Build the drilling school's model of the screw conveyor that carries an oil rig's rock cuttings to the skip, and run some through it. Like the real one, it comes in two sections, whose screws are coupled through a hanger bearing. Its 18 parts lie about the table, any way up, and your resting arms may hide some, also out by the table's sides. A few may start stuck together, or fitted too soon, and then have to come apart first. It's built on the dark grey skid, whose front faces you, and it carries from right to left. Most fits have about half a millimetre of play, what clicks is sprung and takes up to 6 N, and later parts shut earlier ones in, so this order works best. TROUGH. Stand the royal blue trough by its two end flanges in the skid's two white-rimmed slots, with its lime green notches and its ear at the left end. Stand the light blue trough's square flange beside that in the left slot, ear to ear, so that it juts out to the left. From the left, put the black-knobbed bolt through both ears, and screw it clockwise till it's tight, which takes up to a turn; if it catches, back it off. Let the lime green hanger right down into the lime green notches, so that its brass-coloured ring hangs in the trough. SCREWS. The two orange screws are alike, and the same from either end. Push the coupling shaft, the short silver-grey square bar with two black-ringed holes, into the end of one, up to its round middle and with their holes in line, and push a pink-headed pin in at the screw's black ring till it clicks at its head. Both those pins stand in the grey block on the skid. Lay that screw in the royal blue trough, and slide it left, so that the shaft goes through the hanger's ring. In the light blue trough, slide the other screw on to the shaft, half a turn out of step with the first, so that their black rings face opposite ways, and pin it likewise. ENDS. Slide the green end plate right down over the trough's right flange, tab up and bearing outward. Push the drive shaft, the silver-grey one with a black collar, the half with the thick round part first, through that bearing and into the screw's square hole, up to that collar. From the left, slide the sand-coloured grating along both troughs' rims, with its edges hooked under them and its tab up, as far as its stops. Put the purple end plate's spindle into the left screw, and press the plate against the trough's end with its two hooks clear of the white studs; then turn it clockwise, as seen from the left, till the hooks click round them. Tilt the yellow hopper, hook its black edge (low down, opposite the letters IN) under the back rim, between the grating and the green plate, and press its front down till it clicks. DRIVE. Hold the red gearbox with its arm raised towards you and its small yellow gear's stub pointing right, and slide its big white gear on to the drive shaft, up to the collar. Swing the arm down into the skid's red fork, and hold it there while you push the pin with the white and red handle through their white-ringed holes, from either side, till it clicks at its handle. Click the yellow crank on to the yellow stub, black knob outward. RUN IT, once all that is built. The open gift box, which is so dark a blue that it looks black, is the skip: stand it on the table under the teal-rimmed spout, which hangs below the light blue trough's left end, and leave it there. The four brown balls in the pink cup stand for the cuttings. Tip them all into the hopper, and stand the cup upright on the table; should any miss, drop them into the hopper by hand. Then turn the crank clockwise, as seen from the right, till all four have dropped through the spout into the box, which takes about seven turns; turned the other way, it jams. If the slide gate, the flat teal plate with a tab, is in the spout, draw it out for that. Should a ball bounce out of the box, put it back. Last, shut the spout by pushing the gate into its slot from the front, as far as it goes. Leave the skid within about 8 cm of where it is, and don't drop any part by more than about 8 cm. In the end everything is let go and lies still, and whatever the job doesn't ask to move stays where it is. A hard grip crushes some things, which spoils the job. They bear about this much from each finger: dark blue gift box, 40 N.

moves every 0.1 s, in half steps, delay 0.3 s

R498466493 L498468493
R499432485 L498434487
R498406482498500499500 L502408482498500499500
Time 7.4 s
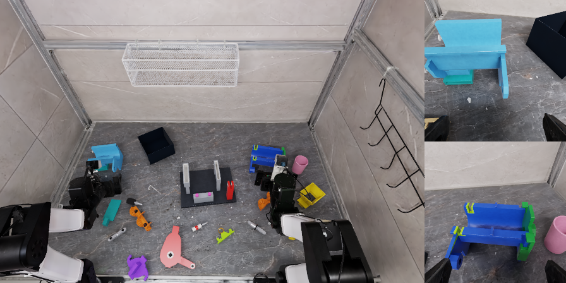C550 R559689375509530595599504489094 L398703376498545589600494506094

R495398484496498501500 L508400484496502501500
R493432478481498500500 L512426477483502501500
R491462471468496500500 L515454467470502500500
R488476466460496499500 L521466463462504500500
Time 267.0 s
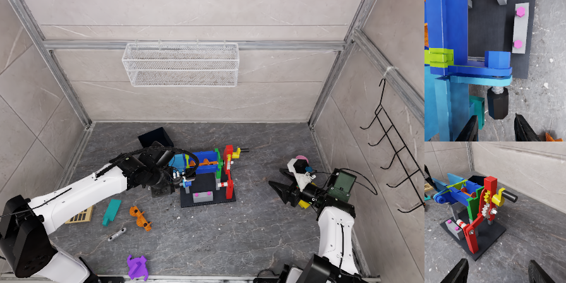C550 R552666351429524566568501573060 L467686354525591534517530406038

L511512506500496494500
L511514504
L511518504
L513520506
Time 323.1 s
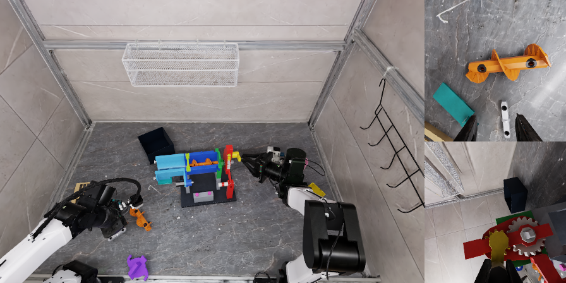C550 R529673376421517559502597475016 L424701328515594532556518419040

R500492500 L478516459484502490500
R500492500 L481514462486502491500
R500494500 L486510466488502492500
R500494500 L491508471488502492500
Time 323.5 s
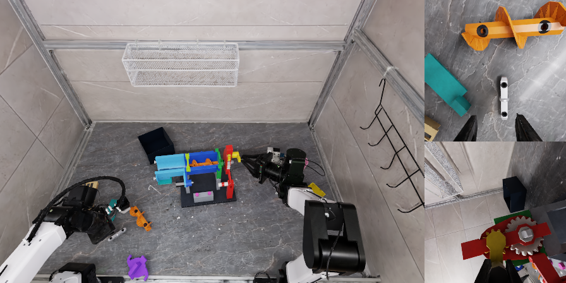C550 R529673376421517559502596474016 L415705324516596525563509423040

R500494500 L495506473490502492500
R499494502 L496508473487502494500
R499496502 L495508471487502494500
L495508473488500492500
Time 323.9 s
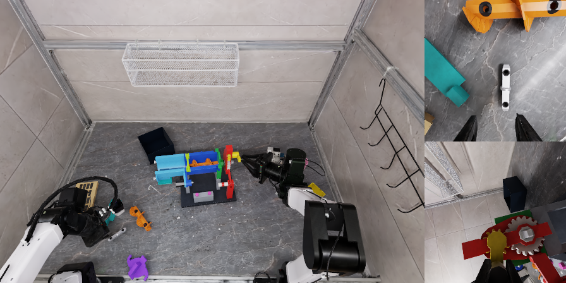C550 R529673375421517559502597474016 L411706322518596522565506424040

L498506474490500492500
L506504477492502493500
L512502479492504493500
L511502480492502493500
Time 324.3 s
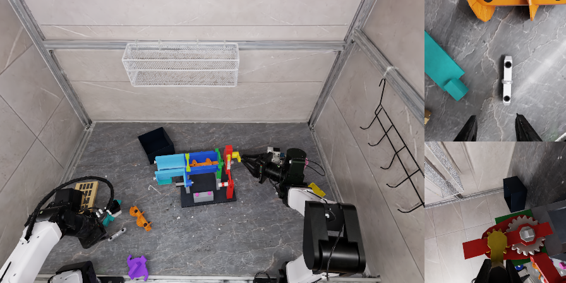C550 R529673375421517559502597474016 L409707320518596520566504425040

L510500482494502494500
L508500482494502494500
L508500484493500496500
L506500489
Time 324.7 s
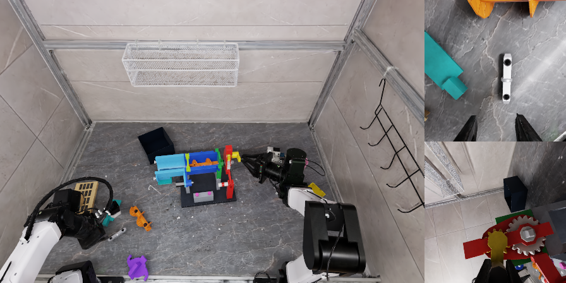C550 R529673375421517559502597474016 L408708320519596520565503424040

L504500495
hold
hold
hold
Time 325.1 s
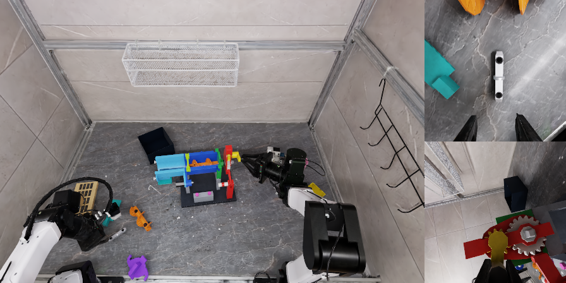C550 R529673375421517559502597475016 L409708318521596517565499424040

hold
L505516504502500501500
L509530505
L511540506502502501500
L506528513
L502522520508500503500
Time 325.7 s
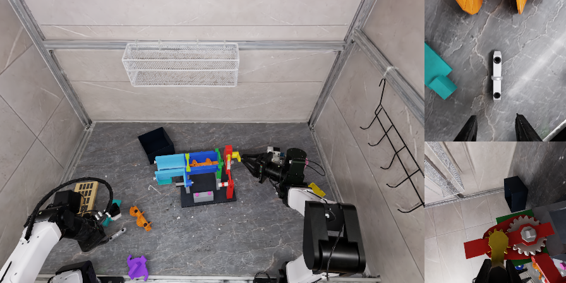C550 R529673375421517559502597475016 L410709317521596516565498424040

L501518522508500503500
L501520517506500502500
L501516515
L499514516506500502500
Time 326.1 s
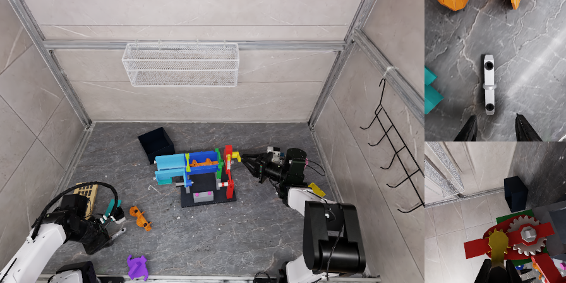C550 R529673375421517559502597475016 L412714316522596515564497423040

L501516515505500504500
L501518515
L500516513
L495510513505498504500
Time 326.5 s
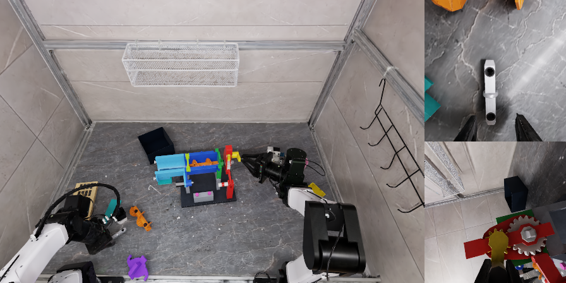C550 R529673375421517559502597475016 L412716317522596515563497423040

L494504513505498504500
L494502511
L495502509
L496502507
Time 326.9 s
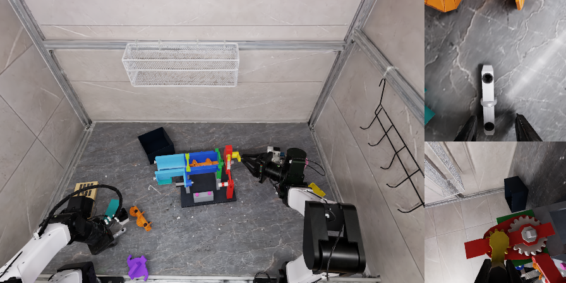C550 R529672376421516559502597475016 L413718318522596515563497423040

L496502507
L495502502
L496502501
hold
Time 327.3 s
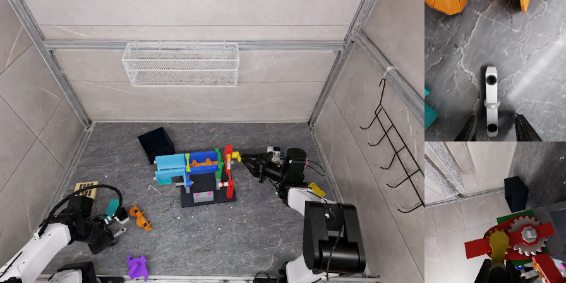C550 R529672376421516559502597475016 L413718318522596516564498423040

hold
hold
L500500500500500500460
L500500500500500500460
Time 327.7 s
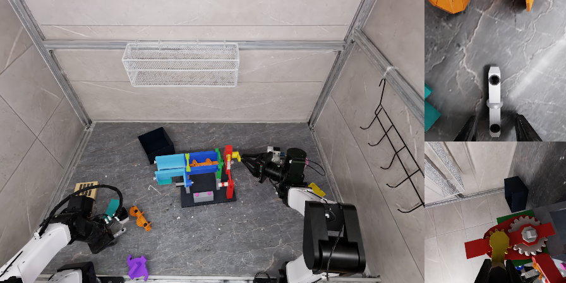C550 R529672376421516559502597475016 L412719319521596516564499423040

L500500500500500500481
L500500500500500500491
L500500500500500500491
L500500500500500500491
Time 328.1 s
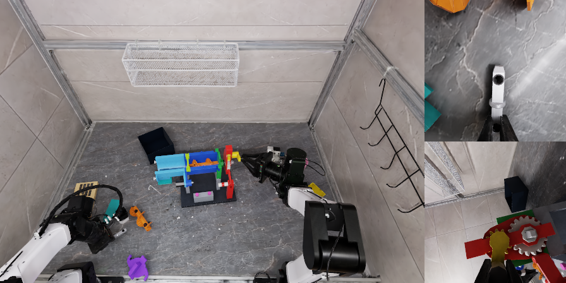C550 R529672376421516559502597475016 L412719319521596516564499423009

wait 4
L503470499
L503440499
L519406519502506501491
L535386539503512499491
L552386547498516499491
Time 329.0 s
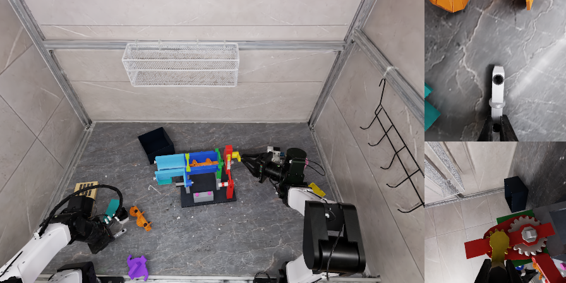C550 R529672376421516559502597475016 L412718318521597516564499423009

L556392547496514501491
L556396547493514502491
L555394548496512501491
L554394552497512503491
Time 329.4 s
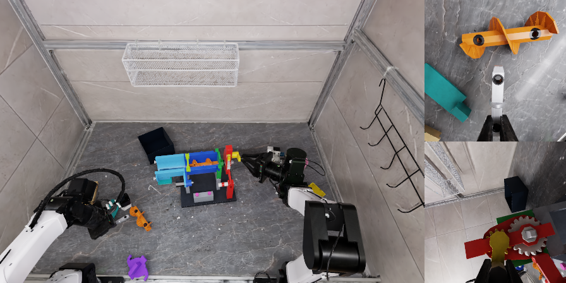C550 R529672376421516559502597475016 L418701327522596518556503417009

L556396553497514503491
L553416550497516503491
L550436547497516503491
L545452541495516502491
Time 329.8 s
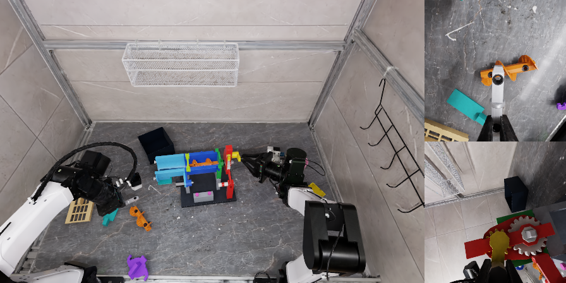C550 R529672376421516559502597475016 L427686336523596517549504413009

L550466545497518503491
L554472552499520504491
L557480555501522504491
L558490560501524503491
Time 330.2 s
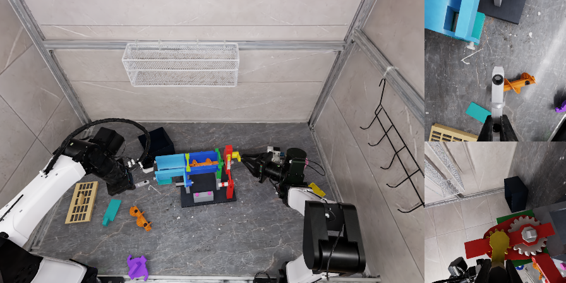C550 R529672376421516559502597475016 L438674347524596514540504408009

L557498562503524503491
L553502556503524503491
L541500540504520501491
L533500533502518501491
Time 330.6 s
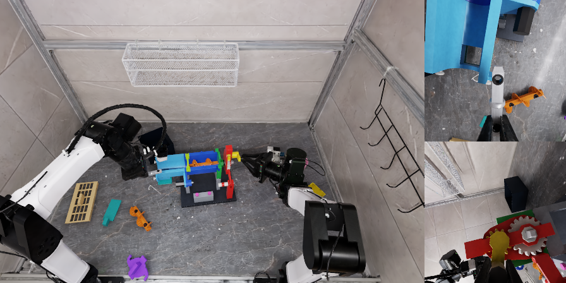C550 R529672376421516559502597475016 L446672356524596512532504405009

L528498529502516501491
L532496530502514501491
L530500525502514501491
L526500517502512501491
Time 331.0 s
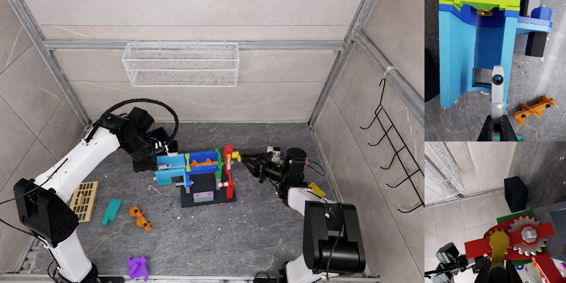C550 R529672376421516559502597475016 L453674364524597510522505403009

L521498513502510501491
L517498512500510500491
L517496512500510500491
L516498514500510500491
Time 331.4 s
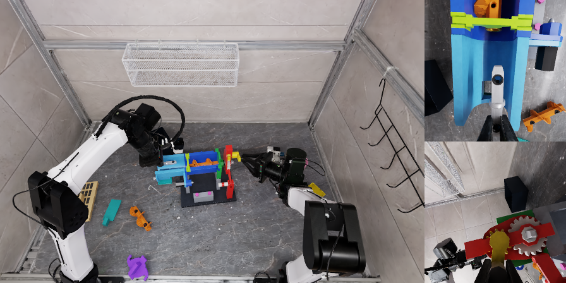C550 R529672376421516559502597475016 L457675368524597510518506402009

L517498512500508500491
L515498505500508500491
L513498500500506500491
L509496499
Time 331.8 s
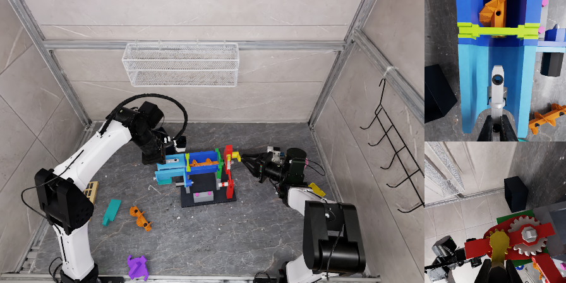C550 R529672376421516559502597475016 L459675370524597510516506401009

L506496500
L506496500
L506496500
L506498500
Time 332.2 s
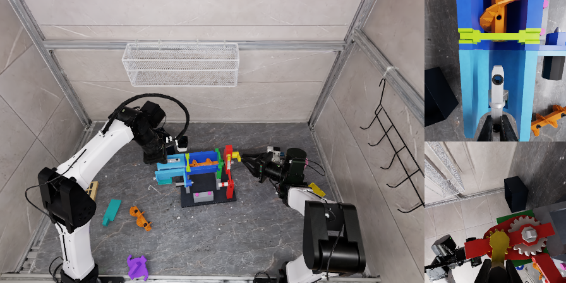C550 R529672376421516559502597475016 L460675371524597510514506401009

L504498499
hold
hold
hold
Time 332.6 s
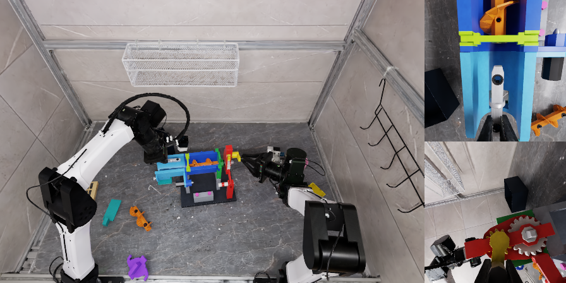C550 R529672376421516559502597475016 L460675371524597510513507401009

hold
L508514509503498497491
L516526516508494496491
L519542513505494498491
L520544509505494498491
L514526509505494498491
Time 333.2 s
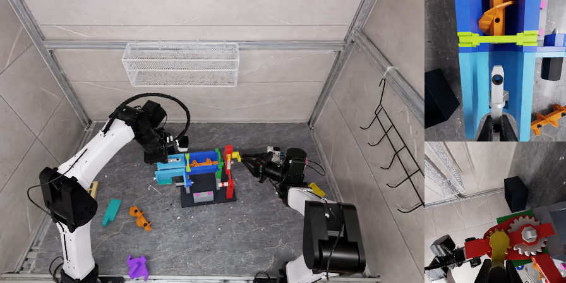C550 R529672376421517559502597475016 L461675371524597509512507401009

L508522509505492498491
L503518510504492499491
L501520504502494501491
L501518503
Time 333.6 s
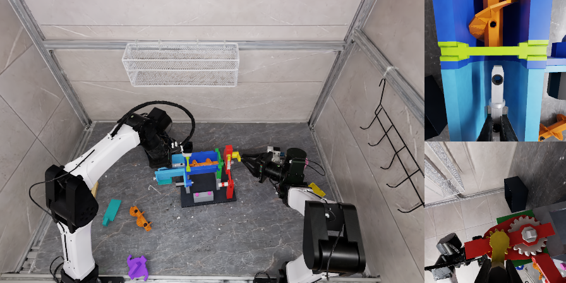C550 R529672376421517559502597475016 L463682371524597509512506401009

L499518502500494500491
L502520501
L506518502
L508516503
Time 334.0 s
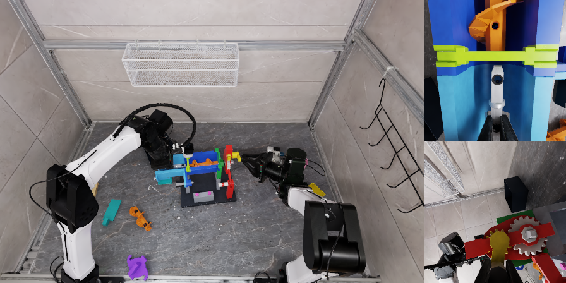C550 R529672376421517559502597475016 L464684372524597509513506401009

L506514502
L501514503
L497514503
L497514503
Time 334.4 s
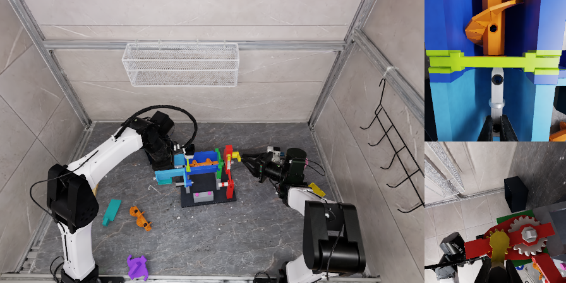C550 R529672376421517559502597475016 L465686371524597509513506401009

L496510501
L497506503
hold
hold
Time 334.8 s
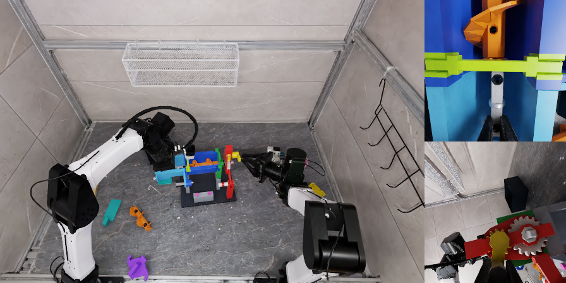C550 R529672376421517559502597475016 L465687371524597509514506401009

hold
hold
hold
L499498502498502499491
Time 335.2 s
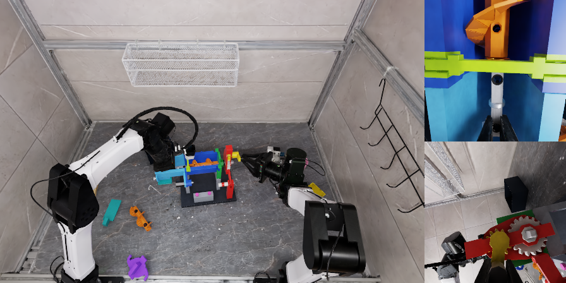C550 R529672376421517559502597475016 L465687372524597510516506401009

L501498503
L510498501
L517494499
L516490501
L520486503
L523486501
L526488505
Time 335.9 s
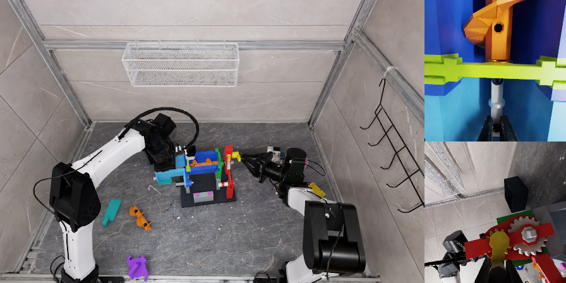C550 R529672376421517559502597475016 L465689372523597509515505401009

L530488504
L531488502502504494492
L531488502503504492491
L531488502503506491491
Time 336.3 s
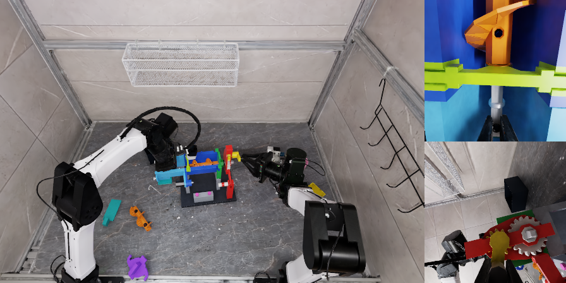C550 R529672376421517559502597475016 L466689372522597508516505401009

L531488502503506491491
L531488502503506491492
L531488502503506491492
L531488502503506491492
L528488503503506491492
L528488503503504491492
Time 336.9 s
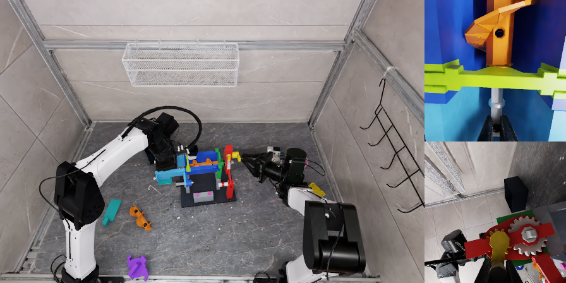C550 R529672376421517559502597475016 L466689372520598508516504401009

L528490503504504489492
L527490503506504489492
L527490503506504489492
L527490503506504489492
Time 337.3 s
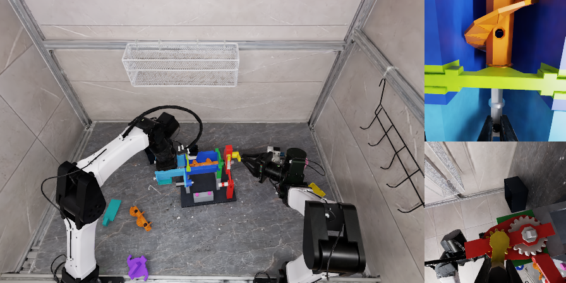C550 R529672376421517559502597475016 L466689372520598507516504401009

L527490503506504489492
L527490503506504489492
L527490503506504489492
L527490503506504489492
L527490503506504489492
L518492504504502493492
L509494503502502494492
L503496503501500496492
L497500501500500500492
L492498499501500498492
L487496500
L485496499501500496492
L485492499503502492492
L484488499506502489492
L490484499506502489492
L492476497505502491492
L484472497506500496492
L482472496505500498492
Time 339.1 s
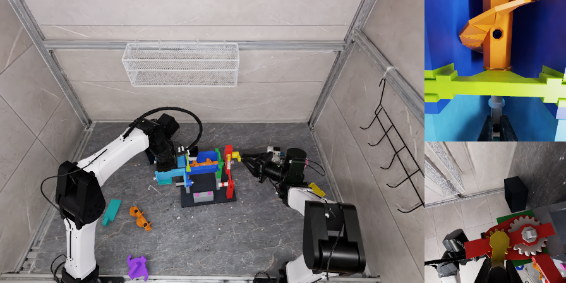C550 R529672376421517559502597475016 L467690372522597506515503401009

L482472496505500498492
L482472496505500498492
L482472498505500498492
L482472496505500498492
L482476496
L484484499
L487496502
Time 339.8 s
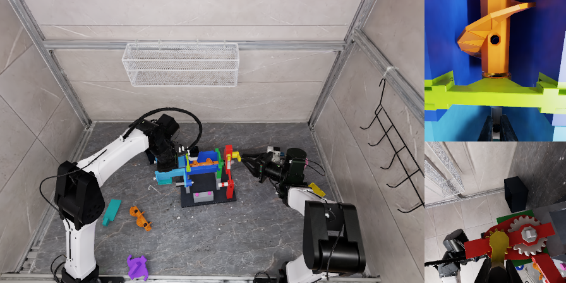C550 R529672376421517559502597475016 L468690372524597507514504401009

L489508501
L489510501
L491510501
L491508501
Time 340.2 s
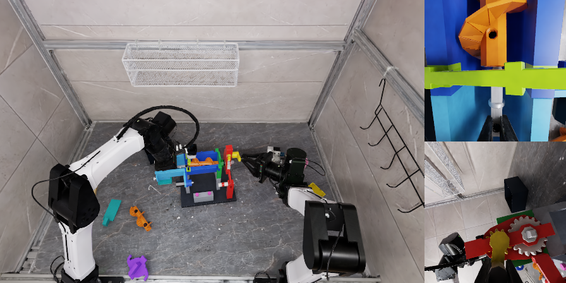C550 R529672376421517559502597475016 L467686371526596510513506401009

L492508499
L492508499
L492508499
L492508499
L492508499
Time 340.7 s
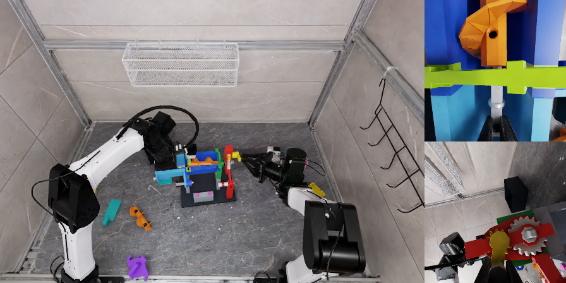C550 R529672376421517559502597475016 L467686371527596509513506401009

L494508500
L494508498
L494508498
L496508499
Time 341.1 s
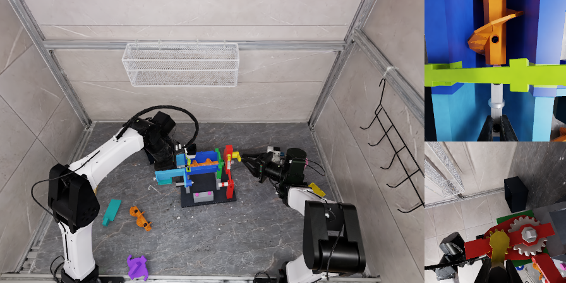C550 R529672376421517559502597475016 L467686372527596509514506401009

L497506497
L499506497
L499506497
L500504500
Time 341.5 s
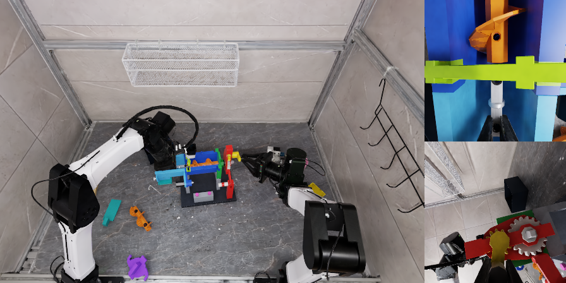C550 R529672376421517559502597475016 L466686372526596510514506401009

L501504498
hold
hold
hold
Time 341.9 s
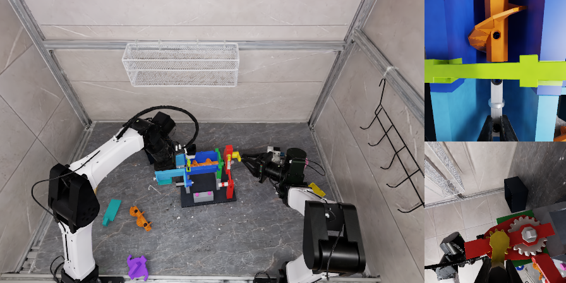C550 R529672376421517559502597475016 L466686372525596509514506401009

hold
L502502501
L501504503
L501506503
L501508503
L502510501
L502510501
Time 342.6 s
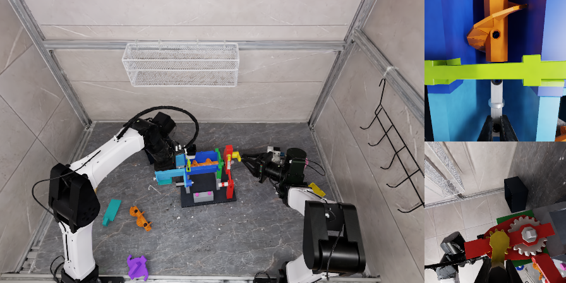C550 R529672376421517559502597475016 L466687372525596509514506401009

L501510503
L503508503
L502506505
L503502503
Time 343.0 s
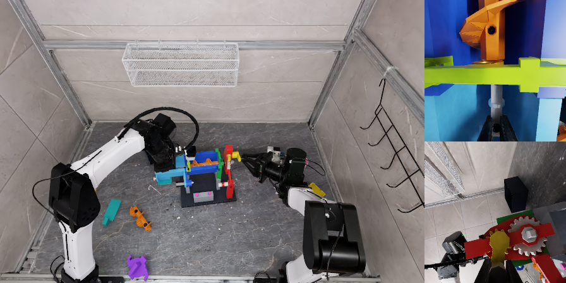C550 R529672376421517559502597475016 L466688371524597508514504401009

L503500503
hold
hold
L493498502
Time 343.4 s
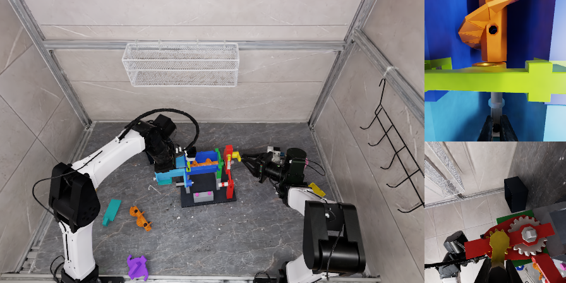C550 R529672376421517559502597475016 L466689371524597508514505401009

L483498501502498501492
L483486501
L487470502
L493454502
L495442502
L501448503505502498492
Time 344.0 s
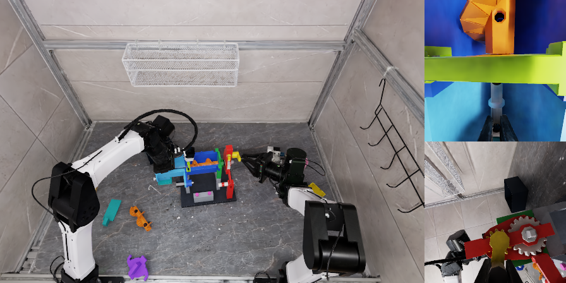C550 R529672376421517559502597475016 L464691372524597508515504401009

L506460500
L509474499
L513480500
L512484502
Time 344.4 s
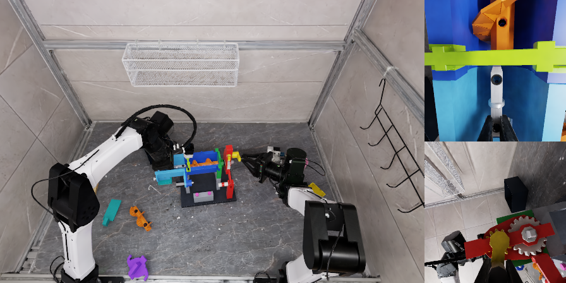C550 R529672376421517559502597475016 L464686372524597509516505401009

L508488501
L508490501
L508490501
L508490501
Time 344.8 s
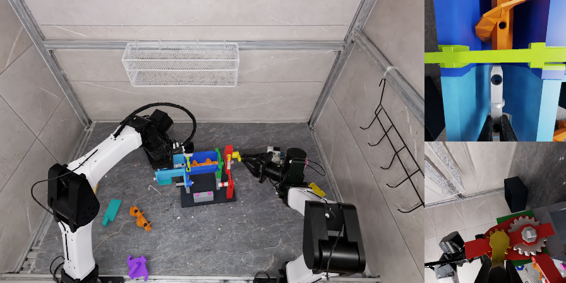C550 R529672376421517559502597475016 L464685372524597509516505401009

L508490501
L506494500
L504498499
hold
hold
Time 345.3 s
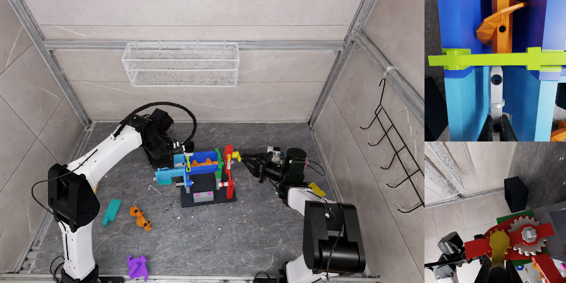C550 R529672376421517559502597475016 L464684372524597509515506401009

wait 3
L502500501
L504502501
L504502501
L504502501
L506502502
L506500502
L508500503
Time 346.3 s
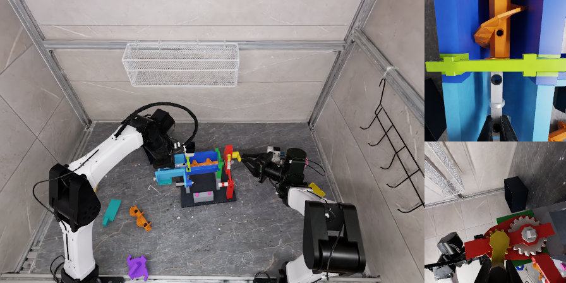C550 R529672376421517559502597475016 L465684372524597509515506401009

L508500503
L506500502
hold
hold
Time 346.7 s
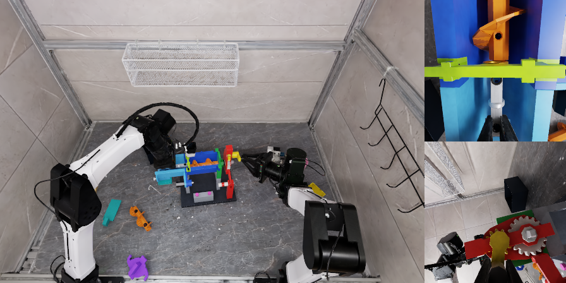C550 R529672376421517559502597475016 L466684372524597509515505401009

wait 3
L501500498
hold
L501502498
L501504498
L501506498
L499508497
